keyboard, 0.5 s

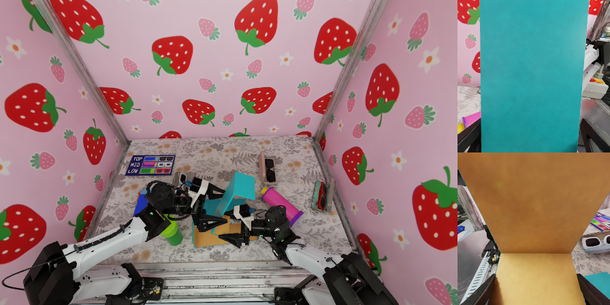R -31 700 261, -100 5 9, 9 15 98, 80. L -27 584 276, 100 -5 -7, -8 -19 -98, 96. Camera 900, -2 76 65, 100 2 0

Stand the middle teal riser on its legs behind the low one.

R> x42
